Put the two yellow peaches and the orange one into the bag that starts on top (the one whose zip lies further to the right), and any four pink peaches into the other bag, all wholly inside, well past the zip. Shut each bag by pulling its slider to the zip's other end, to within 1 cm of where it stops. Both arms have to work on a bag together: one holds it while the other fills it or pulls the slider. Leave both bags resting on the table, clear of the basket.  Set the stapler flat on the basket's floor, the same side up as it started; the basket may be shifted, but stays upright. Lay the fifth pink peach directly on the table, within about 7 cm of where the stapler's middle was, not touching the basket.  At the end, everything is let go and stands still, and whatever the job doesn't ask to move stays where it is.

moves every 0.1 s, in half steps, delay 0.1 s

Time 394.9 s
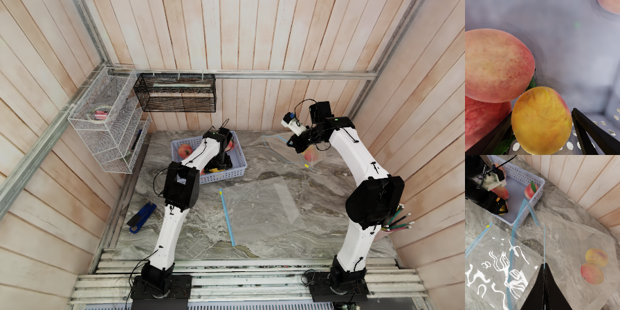C552 R559668396457580541570502571001 L483717397496599514597501525083

L494504497496498498495
L494500497498498496491
L494500497498498496491
L494500497498498496491
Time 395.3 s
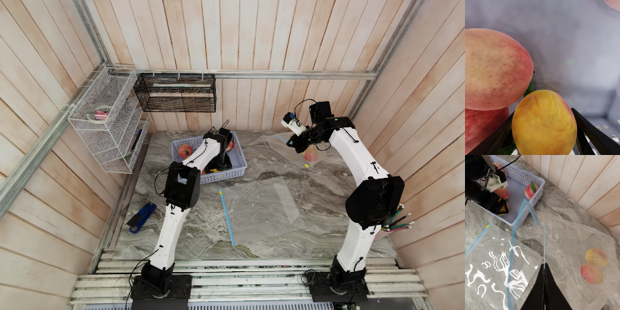C552 R559668396457580541570502571001 L483717397496599513597501525075

L494500497498498498491
L496500496498500498491
L497500494498500500491
L499500494498500500495
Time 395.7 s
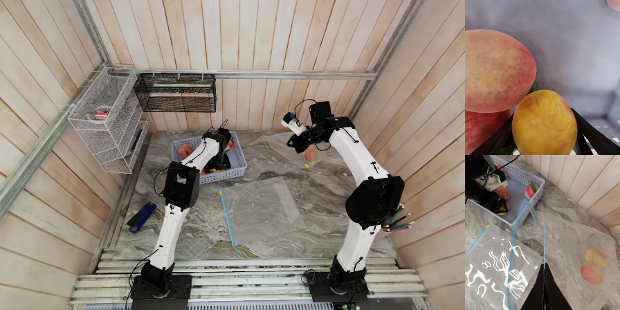C552 R559668396457580541570502571001 L482718397497599512597500526072

L500498496498500500495
L500496496498500500495
L500496496498500500506
L500496498
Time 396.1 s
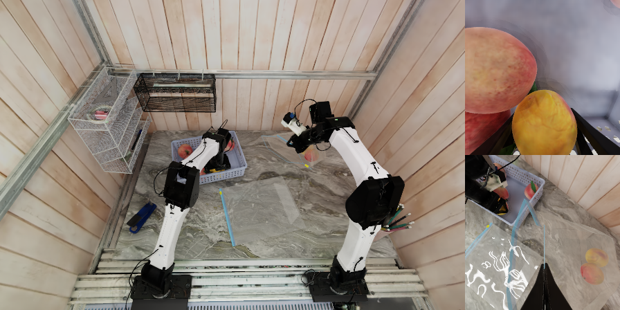C552 R559668396457580541570502571001 L482718396497599512597500526072

L500496498
L500496498
hold
hold
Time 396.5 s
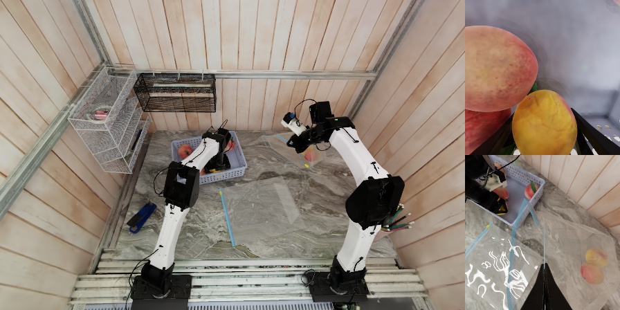C552 R559668396457580541570502571001 L482717396496599511597501526072

hold
L500502504
L501502506
L500504504
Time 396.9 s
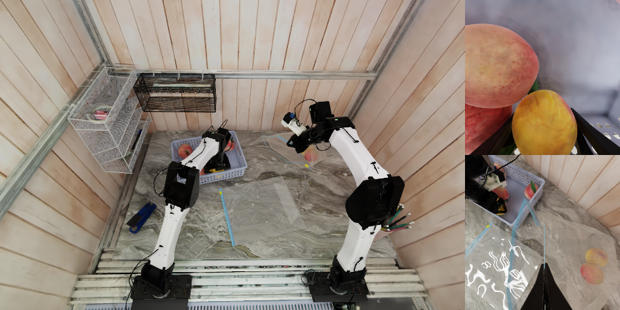C552 R559668396457580541570502571001 L482717396496599511597501526072

L500502504
L500502504
L500502504
L500502504
L500502504
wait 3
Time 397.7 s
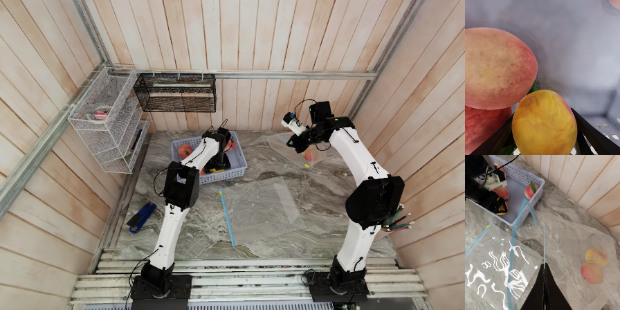C552 R559668396457580541570502571001 L482717396497599512597500526072

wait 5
L505464508515502494500
L508426517531504488500
L510388515541514485500
L514354519546524481500
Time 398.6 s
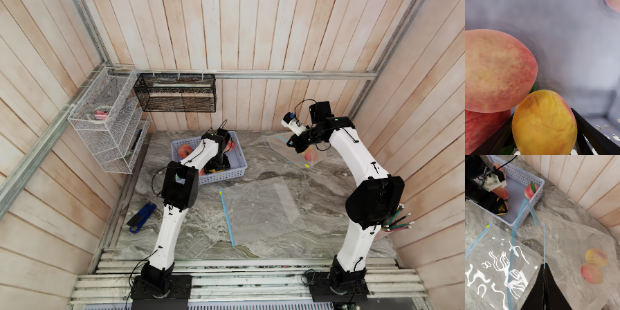C552 R559668396457580541570502571001 L482715395499599516597497525072

L527344527550534480500
L538354532548538481500
L552376536546540483500
L563392537542540483500
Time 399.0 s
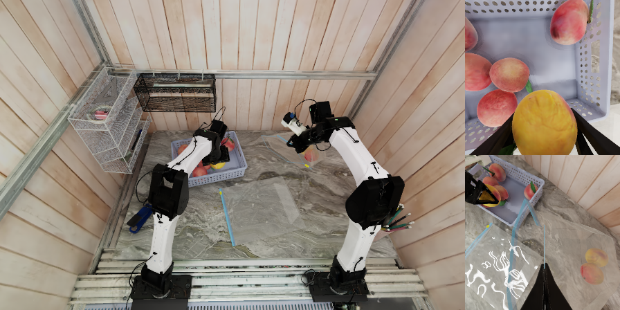C552 R559668396457580541570502571001 L485696399511593536599485509072

L573398540542542483500
L581388543544544483500
L592370548550546480500
L596362552554546478500
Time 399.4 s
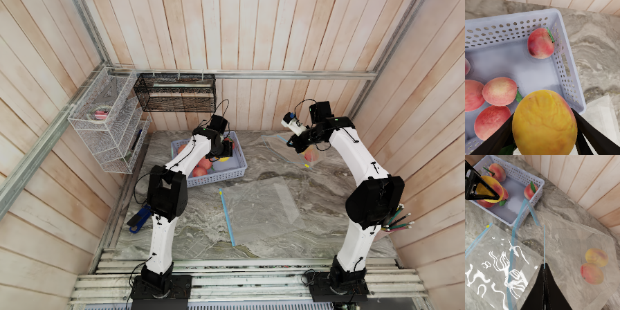C552 R559668396457580541570502571001 L493688405522586545597480489072

L596370548554544478500
L593378544552544480500
L596384533552544480500
L601388525554544480500
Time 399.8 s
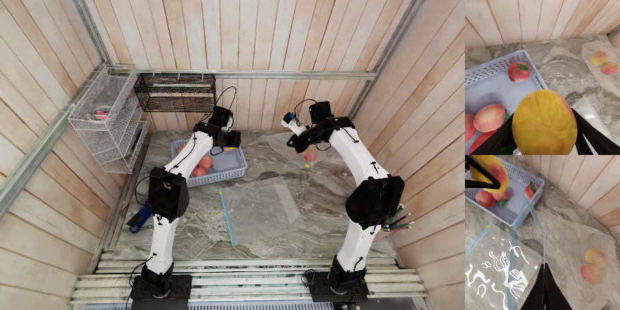C552 R559668396457580541570502571001 L504674411539573556592477467073

L605400504554544480500
L605402488554544480500
L599406471552542480500
L588392460550538478500
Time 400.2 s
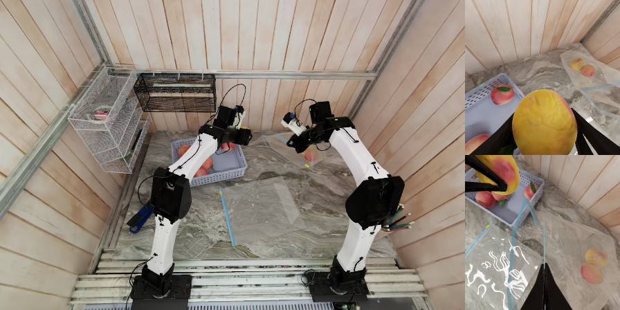C552 R559668396457580541570502571001 L517672411553563558583478448073

L576374461552534476500
L564372463548528479500
L553386466540524481500
L545406467532520484500
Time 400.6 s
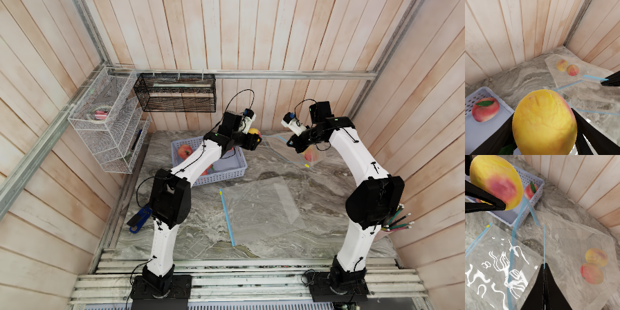C552 R559668396457580541570502571001 L525666406563552558574481436073

L537420468529518487500
L533426470525516487500
L529424471525514487500
L529418471525514487500
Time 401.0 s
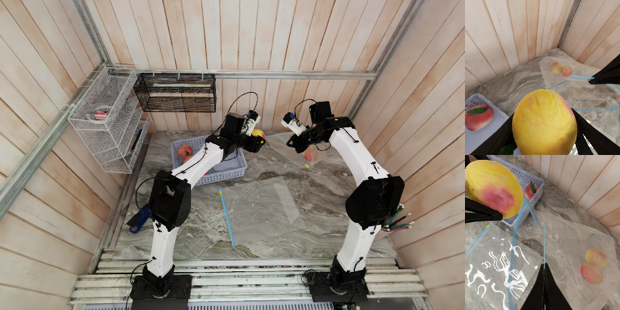C552 R559668396457580541570502571001 L528667404566550556571483432073

L529418469525514487500
L529418471525514487500
L525420475523512487500
L520422480521510488500
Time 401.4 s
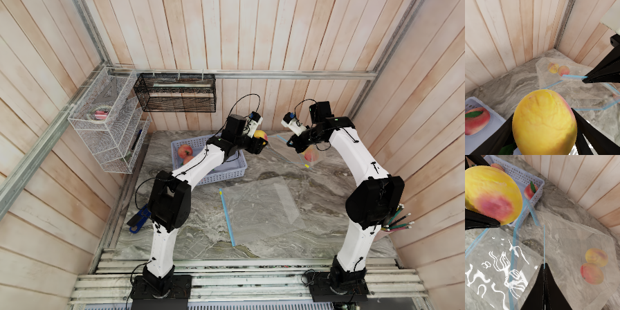C552 R559668396457580541570502571001 L530666402568548555569484429073

L516422482521508488500
L514424482519508488500
L514424482519508488500
L514424482519508488500
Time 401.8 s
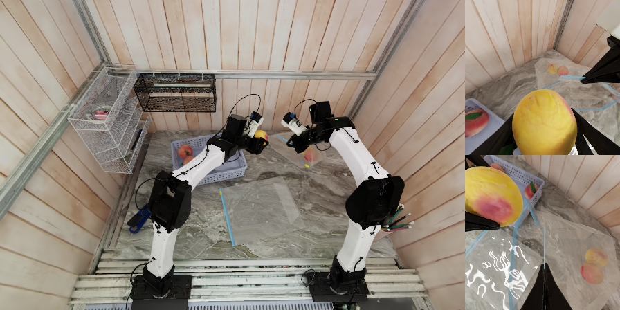C552 R559668396457580541570502571001 L531665401569547555568484429073

L512430485517508490500
L509448489513506492500
L506480497508502497500
L502504502
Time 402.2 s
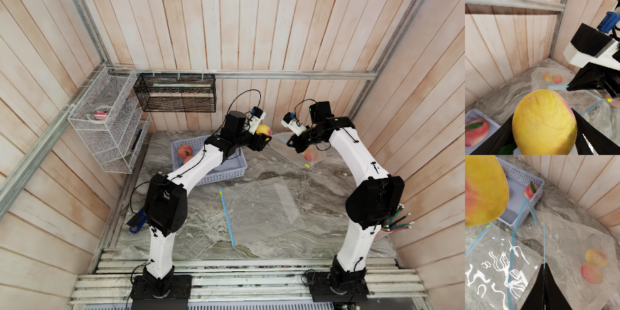C552 R559668396457580541570502571001 L533654399573538557565487425073

L500518502
L498518502
L498516504
L498512504
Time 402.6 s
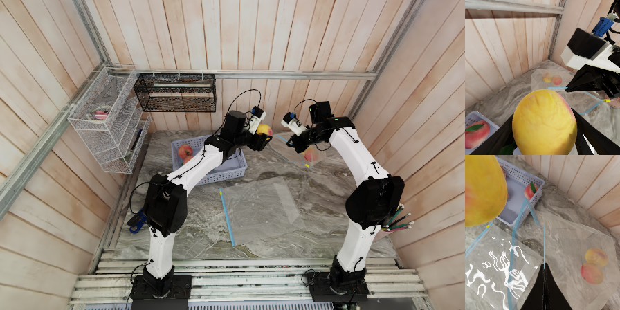C552 R559668396457580541570502571001 L533655399573538557565487425073

L498512504
L498512504
L498512504
L500510502
L500512502
L500512502
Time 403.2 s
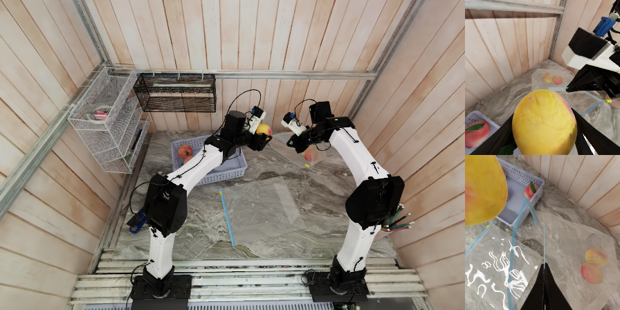C552 R559668396457580541570502571001 L533655399573538557565487425073

L500510502
L500510500
L500510500
L500508500
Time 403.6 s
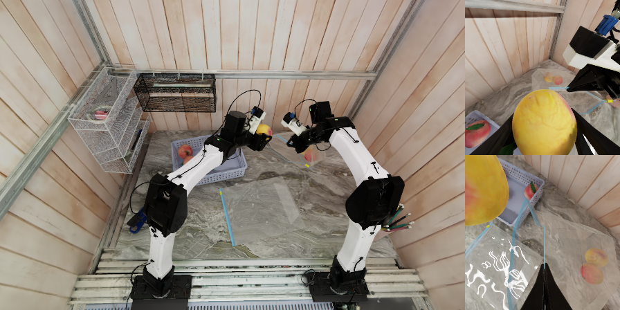C552 R559668396457580541570502571001 L533655399572539557565487425073

L500506500
L527512493498498502500
L557518488498496502500
L578522481498494502500
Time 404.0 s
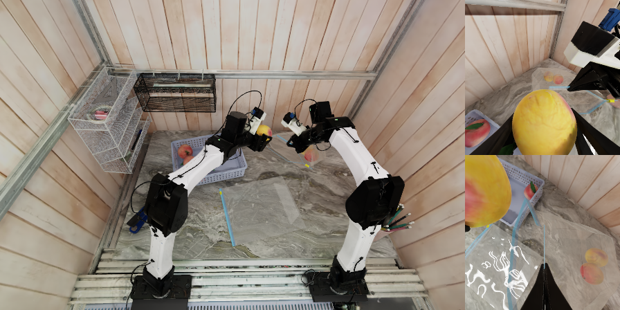C552 R559668396457580541570502571001 L535658399571541557566488426073

L582524481502496498500
L569520488505496493500
L543500503509496489500
L523516507507494491500
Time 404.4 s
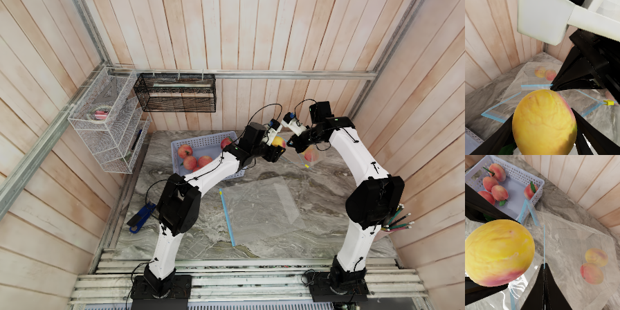C552 R559668396457580541570502571001 L549667393572543554564488424073

L509536509501494494500
L507552505
L507546505500496496500
L515534506498498498500
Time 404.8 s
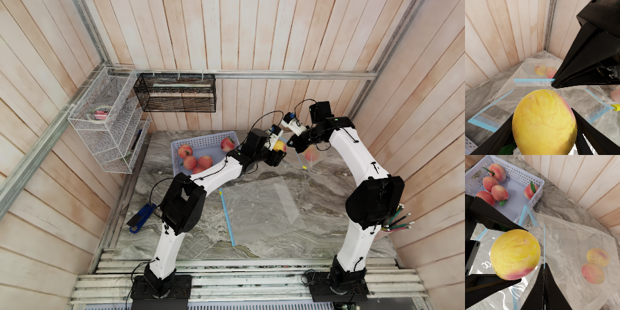C552 R559668396457580541570502571001 L549676393571545555566488425073

L521516510500500498500
L525506511500500498500
L522498516
L516496516500498498500
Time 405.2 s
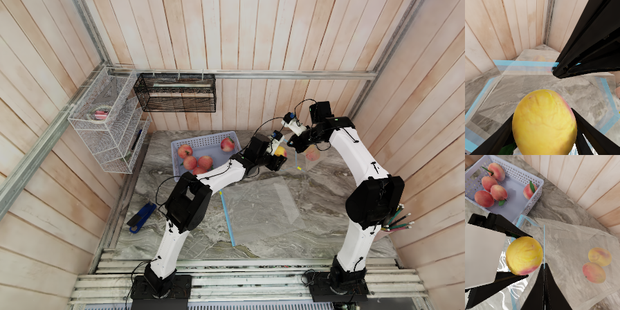C552 R559668397457581541570501571001 L553681393571547553565488425073

L510500515498496500500
L508504513
L505510511496496502500
L505514511494496503500
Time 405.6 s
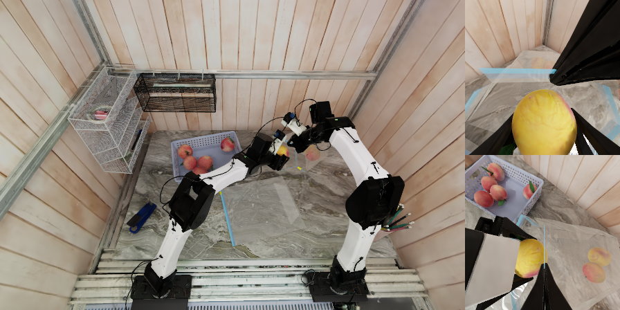C552 R559668397457580541570501571001 L555681394571547553564488424073

L504510514496496502500
L499508512
L495504509
L495502511
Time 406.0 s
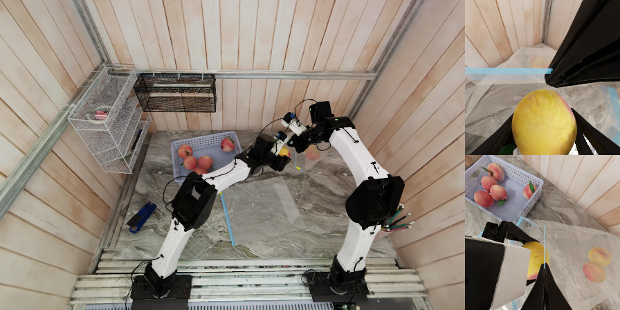C552 R559668397457580541570501571001 L556683394570548552564488424073

L495500511
L495500511
L495500509
L495500509
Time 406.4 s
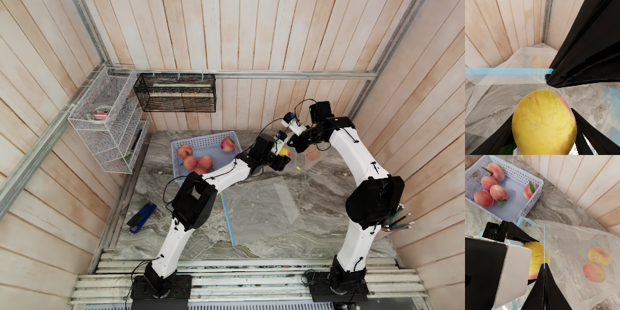C552 R559667397457580541570501571001 L556683394570548552564488425073

L495500507
L495500507
L494502505
L494502505
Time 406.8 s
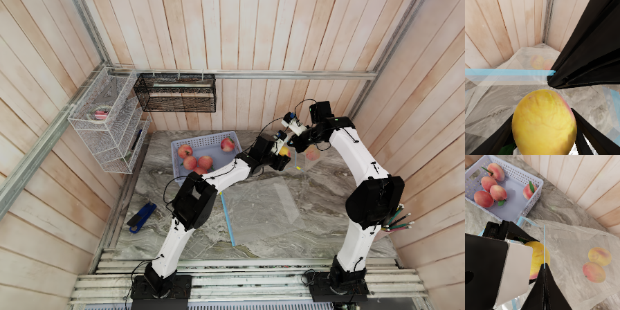C552 R559667397457580542570501571001 L556683395570548553565487425073

L494502505
L496502504
L496502504
L496502504
L496502504
L496502504
L496502504
L496502504
L496500502
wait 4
L498500502500500500515
L498500502500500500515
R500502496 L498500502500500500510
R501506490 L496502502
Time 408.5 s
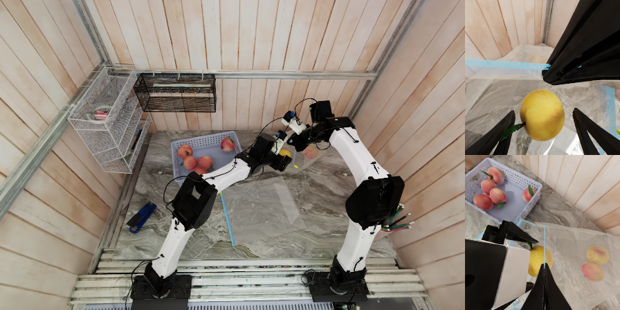C552 R559667398457579544571500571001 L556682395570548553565487425086

R501506490 L496504502
R501506490 L496504502
R501506492 L478486486498500502500
R501506492 L458470468
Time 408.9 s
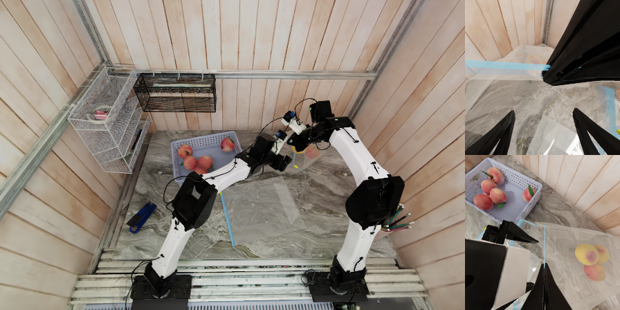C552 R559667398457579543571500571001 L556682394570548552565487425086

R501506492 L447462460498502502500
R502504496 L430446466498502502500
R509504505501502494500 L419434481
R511500511505504493500 L414434486500502502500
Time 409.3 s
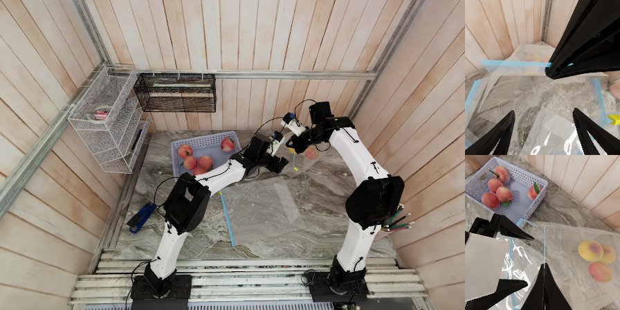C552 R558668395454580538569505572001 L548678391570549552565486425086

R510498515508504495500 L412440488496502500500
R510496517508504495500 L418448485492502499500
R508496519509504495500 L437462477490504497500
R507506527523506487499 L464468464485502488495
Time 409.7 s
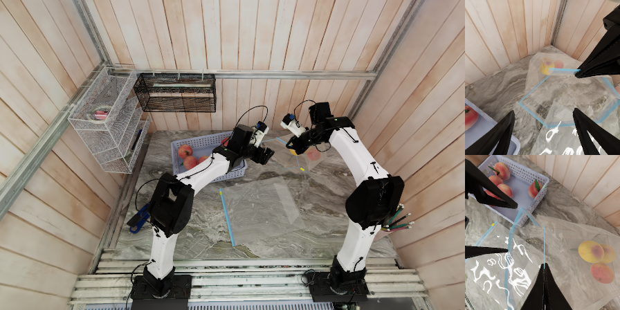C552 R558668394455581537569505573001 L530673397565551556571485431086

R506518536534508482499 L490462449479500474495
R502534532545508475499 L503464441474498467491
R496530533553506470499 L506464445472496463494
R489530531559506467499 L505462451474496463491
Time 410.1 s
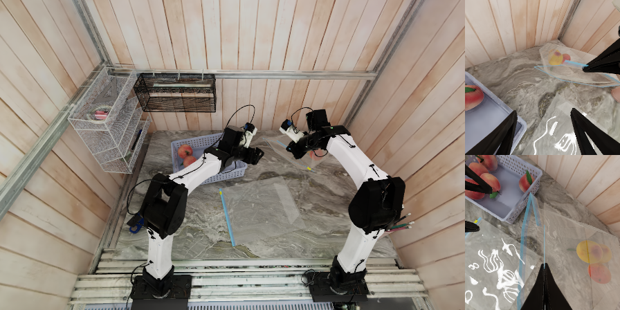C552 R559678395465581547570489571001 L525677394565555553574471440077

R492530533562508465499 L503460455475494460494
R491536529562508465499 L505460453475494460491
R491534529564508465499 L507458453475494460494
R491530527565508467499 L509456455475496460492
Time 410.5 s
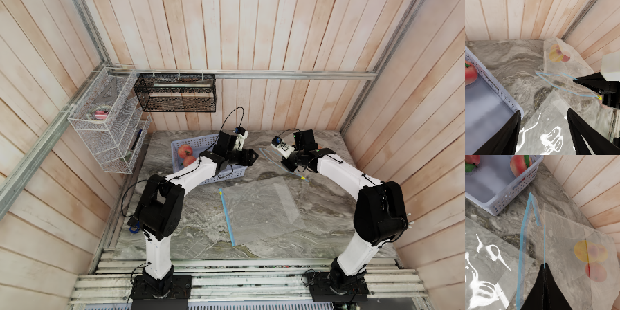C552 R556691393479576562564463567001 L520682392566556551576453454066

R493526523565508467499 L507456457477496460494
R494524521559508467499 L507458457477496460491
R496528517553506470499 L507462457478496462494
R498514522542506479499 L518454460486500467500
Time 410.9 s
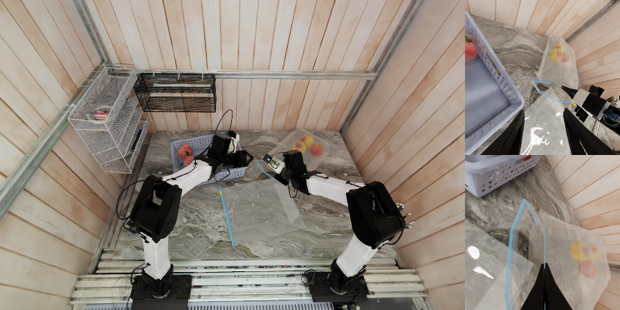C552 R554702391491564576554439558001 L515685390567555549572438471055

R499530512528504483499 L518454460486500467495
R498538502520502484499 L516454460484498466495
R498532498515502488499 L516452462489502471500
R498522498511502493519 L512454464486500469494
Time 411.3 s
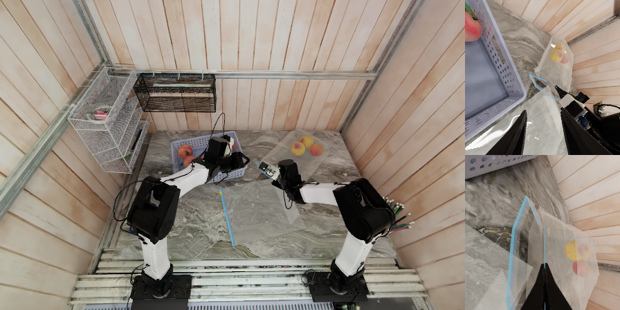C552 R554708390496558581547429553001 L513687388569554548568428484051

R500508502508502497519 L510456465486498467495
R483484490510502499514 L516464462482494466491
R465470472508502501500 L526468463480490464494
R471454459516490502500 L560472459484490464500
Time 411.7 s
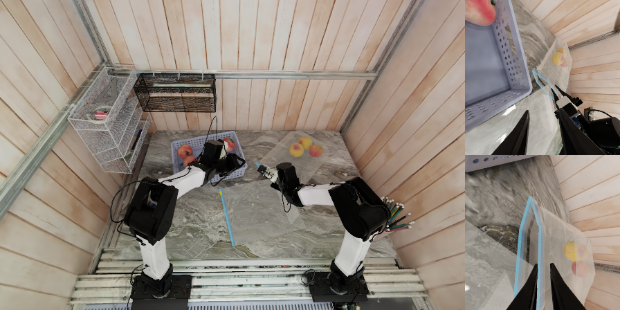C552 R552708389497557582544427552019 L510690387570553548561421500040

R489438453525480507500 L587476452488492465500
R508440465527482509500 L589474454493496471500
R513442476529480509506 L597482453493498475500
R511442477529476509506 L592496458491496477500
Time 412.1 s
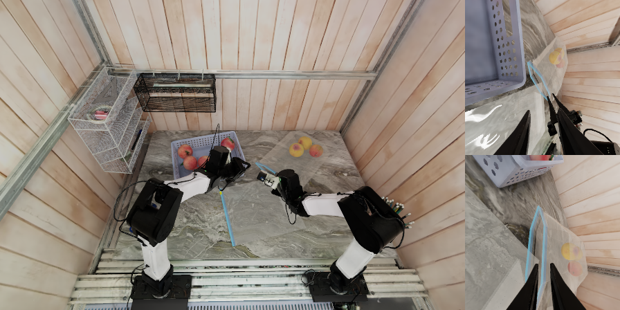C552 R551703381489550586540424550021 L520690382573548549551414509040

R517444468531472509500 L598514455488496479500
R507448477527478509500 L578512457490500483500
R505448475527476509500 L581508455490500483500
R507450469527472509500 L583504454490500481500
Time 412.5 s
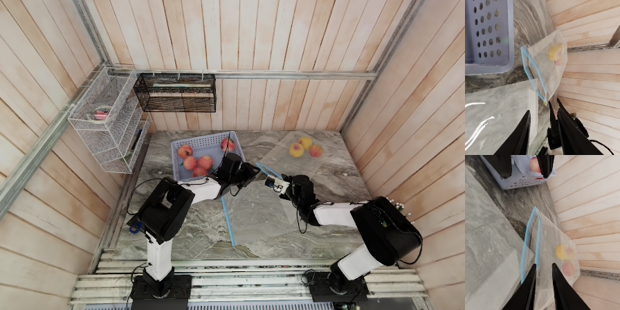C552 R555699376479543588536420548024 L529696379573548549546413517040

R519452458527470507500 L595508449488498481500
R511454469523476507500 L585502452490502483500
R504452465525472507507 L587496454492502481500
R505456459525470507507 L590486460494500479500
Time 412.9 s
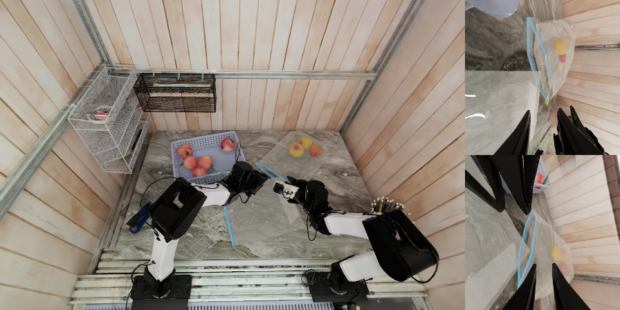C552 R560694371468535588533417545027 L538704373573550547543413526040

R517460450523468507500 L600488459491498477500
R508464461521472508500 L588486458494502481500
R511464469521478506505 L584484456494504483500
R515470472517484506505 L572482462496504484500
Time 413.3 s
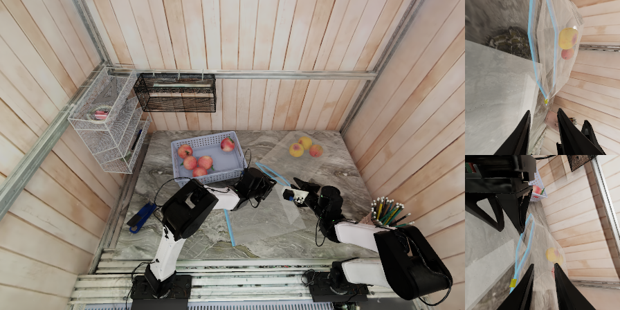C552 R564691365459528587531415542033 L548708370573549547538413533040

R525474471515490504500 L571480466498504484500
R521474475515492504500 L566482462498506486500
R516482478512492503500 L562482459498508486500
R510490481508494503500 L558478461498508486500
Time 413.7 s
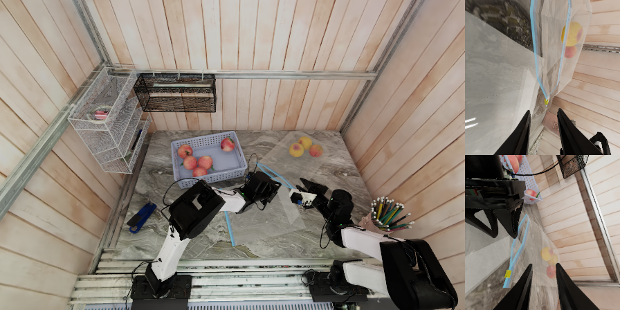C552 R570688362457522588531413538035 L553710369573549547535413536040

R508490483508494503500 L553474466501508488500
R508486485508494503500 L551474466501510488500
R509486487508496503500 L550472464501510488500
R503490488508496503500 L548476462503514492500
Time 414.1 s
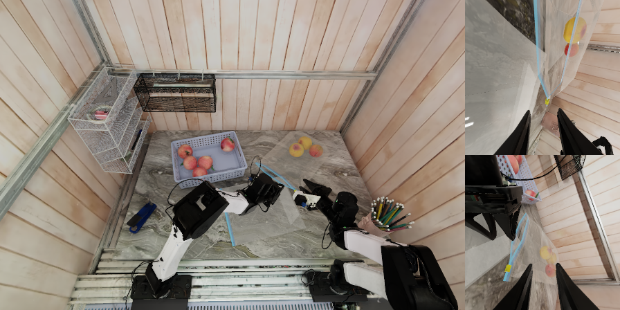C552 R573687361456520588532412536035 L556711368574548547533413537040

R497496488506496501500 L546478459503516494500
R495496492 L542476461503516494500
R497494494 L538474464503516494500
R498494496 L536472466503514494500
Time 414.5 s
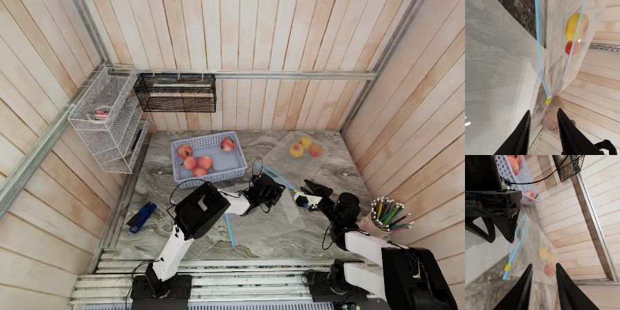C552 R572687360455520587531412536035 L557712367574548547533413537040

R498494496 L536474464503514494500
R500496496 L536474464503514494500
R500498498 L536474464503514494500
L531476468503514494500
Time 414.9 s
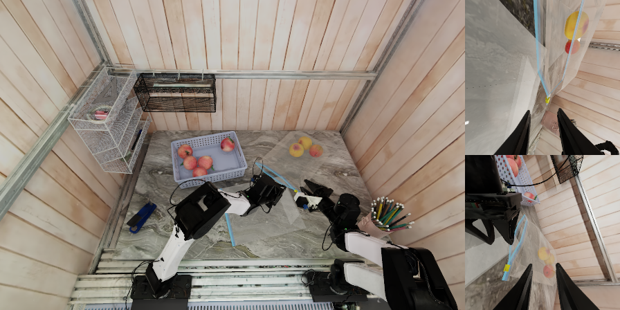C552 R572686360455518587531411534035 L559711366575548546533413536040

L520478482504510496500
L509482495504504496500
L504484502
R500504500 L502486504
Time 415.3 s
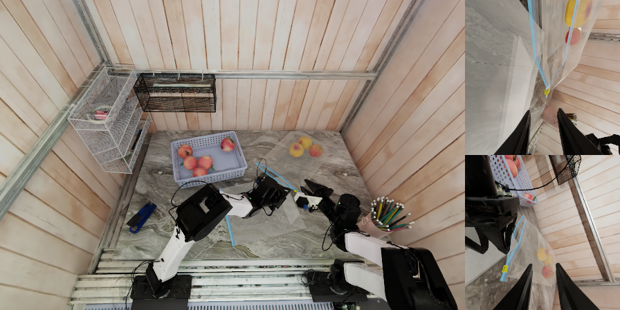C552 R572685360455517588531411533035 L561710363577547543533412535040

R500504500 L500488502
R500504500 L500490502
R500504500 L500490502
R500504500 L500492502
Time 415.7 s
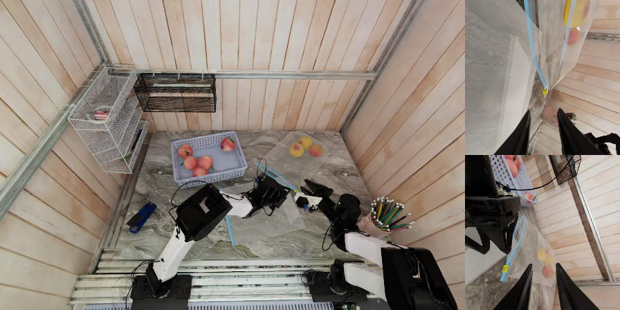C552 R572685360455517588531411533035 L561710363578546543533412534040

L500492502
L500492502
L500492500
L500492500
L500492500
L500494500
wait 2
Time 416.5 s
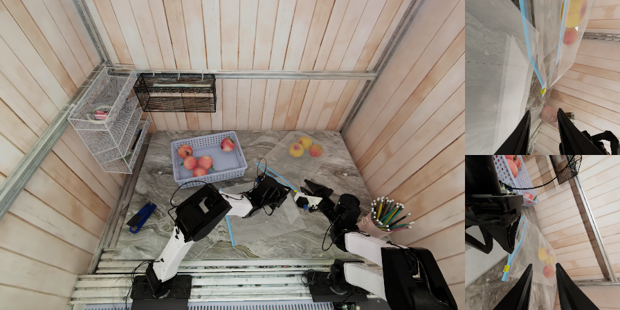C552 R572686360455517587531411534035 L562708363578545543532412534040

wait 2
L519514508
L534526516498500502500
L545536521
L529564511493500509500
